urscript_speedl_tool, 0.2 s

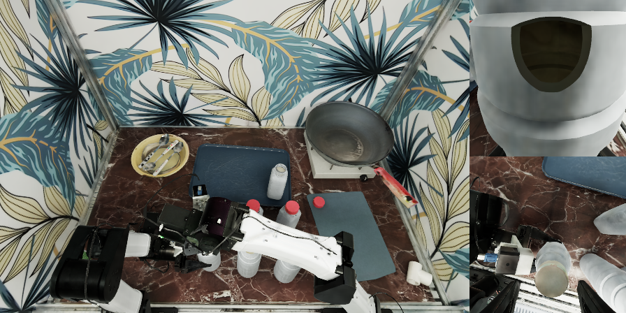R -71 656 257, -16 92 37, 97 7 24, 62. L -73 807 262, 99 13 -4, -4 1 -100, 58. Camera 884, 1 79 61, 100 -1 0

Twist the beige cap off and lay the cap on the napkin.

speedl(in_tool([-0.024, -0.004, 0.055, -0.16, -0.07, -0.05]), a=5) # right
rq_move(80) # right
speedl(in_tool([0.000, 0.000, 0.000, 0.00, 0.00, 0.00]), a=5) # left
rq_move(205) # left
